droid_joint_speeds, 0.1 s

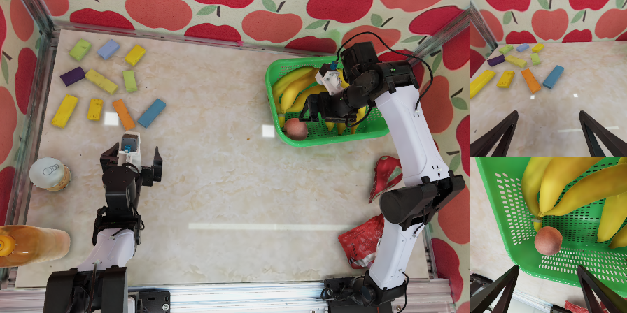R joints 11 135 136 -86 -14 5, 450 -173 133, 2 23 -97, 9 -97 -23, 84. L joints 0 91 21 42 4 3, 378 287 68, 88 -8 -46, -10 -99 -1, 89. Camera 149 194 849, 26 -19 -95, -5 -98 19

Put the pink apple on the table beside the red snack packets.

[0.08, 0.12, -0.47, 0.49, 0.04, 0.09, 0.06, 0.00, 0.00, 0.00, 0.00, 0.00, 0.00, 0.00]
